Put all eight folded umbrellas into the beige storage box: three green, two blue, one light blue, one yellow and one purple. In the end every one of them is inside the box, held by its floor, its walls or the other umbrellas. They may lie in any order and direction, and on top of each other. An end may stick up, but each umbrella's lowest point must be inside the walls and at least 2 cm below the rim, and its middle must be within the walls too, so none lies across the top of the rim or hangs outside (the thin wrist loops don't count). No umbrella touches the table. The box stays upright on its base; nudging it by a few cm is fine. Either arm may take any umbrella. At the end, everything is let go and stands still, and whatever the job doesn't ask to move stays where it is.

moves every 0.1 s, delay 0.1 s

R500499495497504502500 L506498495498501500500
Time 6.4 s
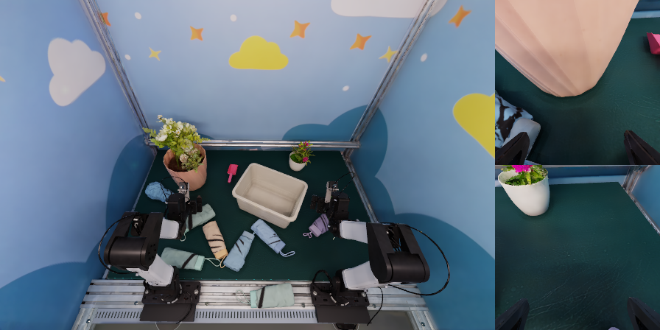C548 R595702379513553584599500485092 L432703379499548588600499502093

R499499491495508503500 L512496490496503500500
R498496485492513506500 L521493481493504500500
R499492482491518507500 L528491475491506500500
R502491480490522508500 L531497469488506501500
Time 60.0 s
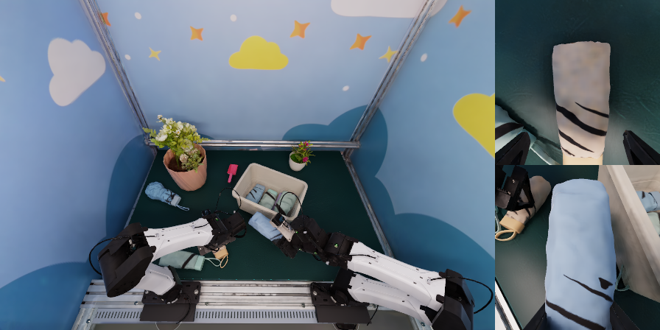C548 R532686330445571544563501577045 L467707329483593531587500549092

R519477495497491496490 L504518510501500498500
R517477498497492497490 L502517508
R511476506498491498490 L501516506
R506478512497490499490 L501514505
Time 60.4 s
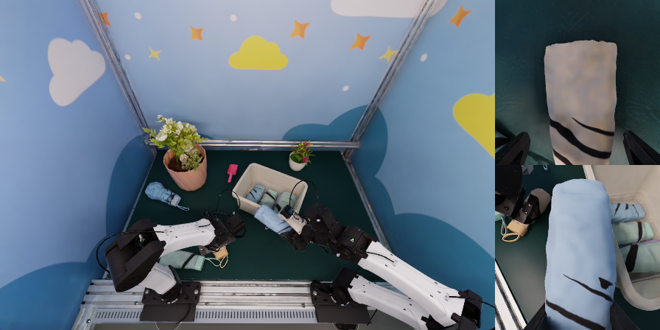C548 R537677332444572542561501579045 L467711330483593531587500549092

R503486510496491499490 L502510505
R499490514496491499490 L502508504
R498495516495491499490 L503507503
R496494524495491501490 L502507502500500499487
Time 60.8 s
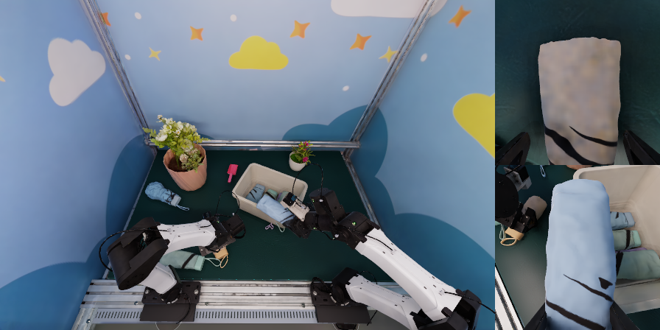C548 R538672340444573539559502581045 L467713330484593532587499548092

R496494531496492501490 L501507501499500499487
R494500530495491502490 L501506501500500499484
R492503529495490502490 L501505501500500499491
R491508528495490502490 L501504501499500499460
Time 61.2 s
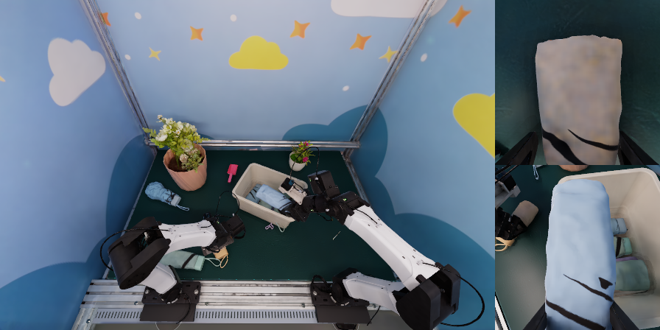C548 R538671354444575534556505582045 L467715330484593532587498548072

R490511528495491502490 L502503502499500499460
R488516526495491503490 L501503501499500500460
R487519525495491503490 L501503501499500500460
R486524522495491503490 L501494501499500499460
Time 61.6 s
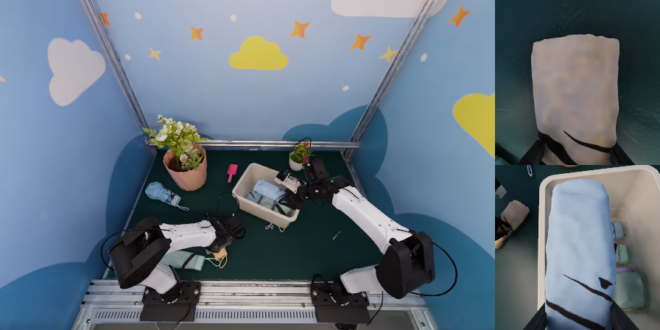C548 R536677366443578527552509585045 L467715331484593532587498548049

R485526519495492503490 L501486500499500499460
R484529515495492503490 L504472496
R484531511495493503490 L506460491
R483533507496493504490 L507456491
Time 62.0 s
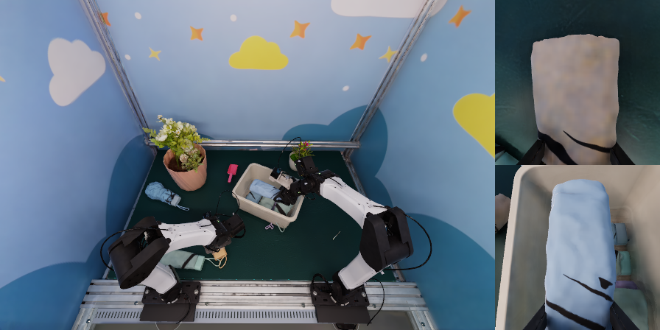C548 R532687373443579521549512586045 L467711330483594530588500548049

R483535503496494504490 L506459490
R482536498496494505490 L500474491
R482540492496495505490 L498484493
R484541485495495505490 L498489496
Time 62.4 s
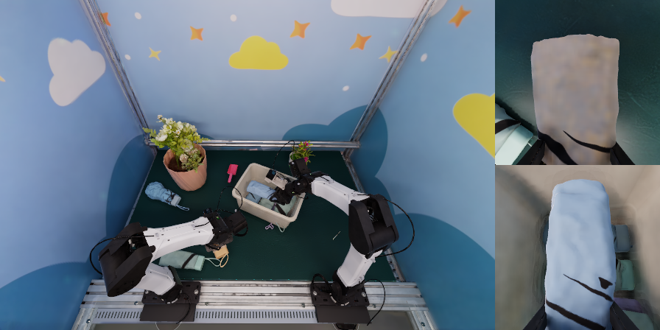C548 R529697378442579521547512587045 L468703328484594530588500548049

R486539482494496504490 L501490499
R490530483494497505490 L503490500503499498490
R492523484495498505490 L504490501503499497490
R495517484495498504490 L504490501503499498490
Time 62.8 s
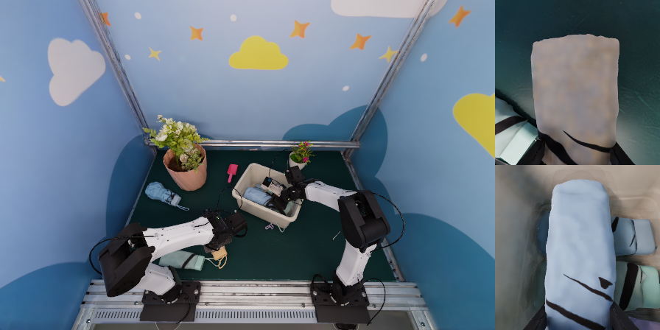C548 R527706377441578519546513588045 L468703327483594530588501548049

R496515484494498504490 L503492502502499498490
R497513483493498503490 L501497502
R498514482492497503490
R498513481492497502516
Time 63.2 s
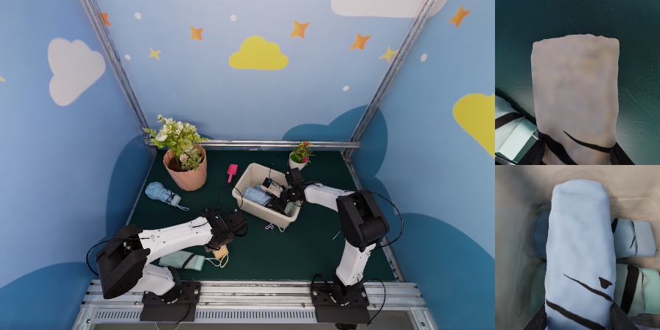C548 R526707378440577521546512588045 L469701328485594531587498549049

R498512481492497502516
R498510481492498502515
R500511480491498501500
R502504481491499499500
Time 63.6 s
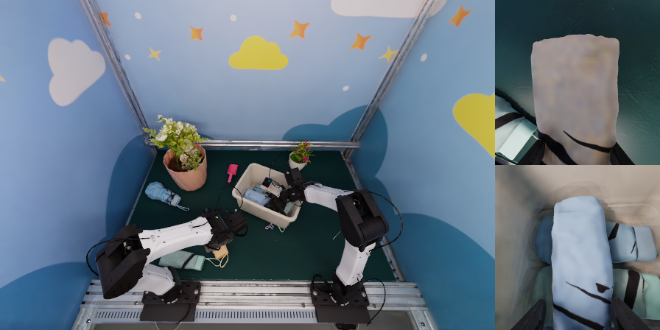C548 R525707378438575521544512589060 L469701328485594531587498549049

R503495483491499499500
R506483485491498498500
R509471489492498498500
R514461489495498498500
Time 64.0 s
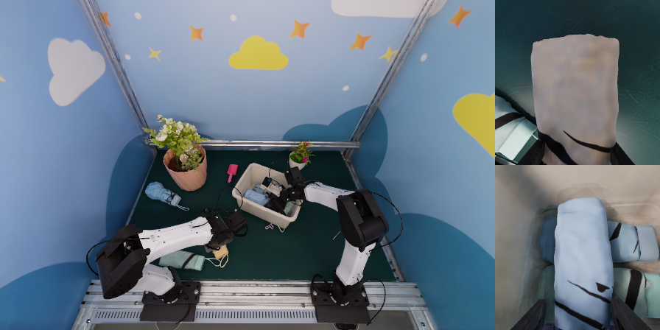C548 R524703378438576518544515589060 L469701328485594531587498549049

R520458486496498497500
R520472483495499496500
R523476478494499496500
R525478473495499496500
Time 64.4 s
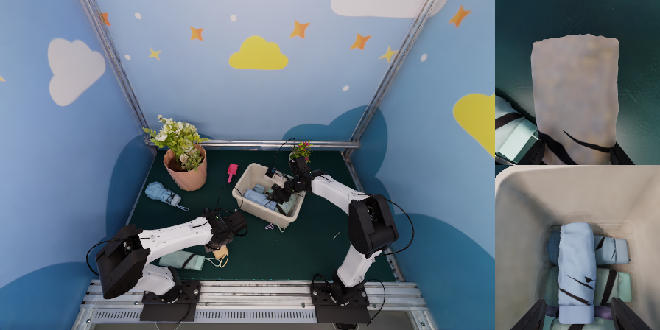C548 R528690379437575521543511589060 L469701328485594531587498549049

R527476472495499497500
R530472470498499498500
R531473467498499499500
R525483468497499499500
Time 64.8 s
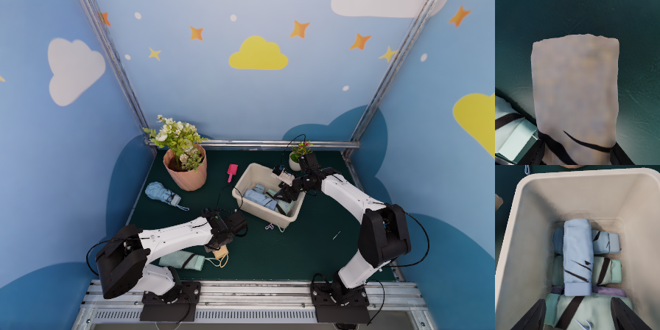C548 R536679375438575525545507589060 L469701328485594531587498549049

R525490464496500499500
R526497460494500499500
R532500456494501499500
R533498456496501500500
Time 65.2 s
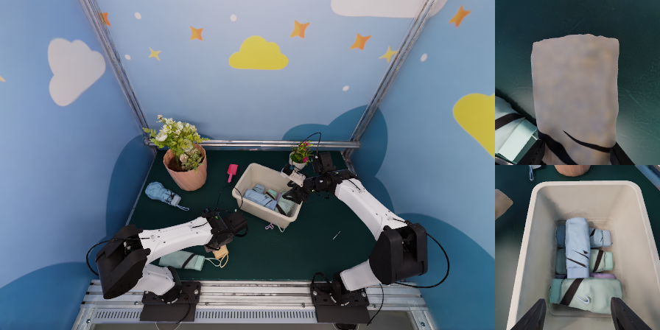C548 R544672369438573530547503588060 L469701328485594531587498549049

R532503454496501501500
R530508453496501502500
R528518454496502503500
R526525455496502503500
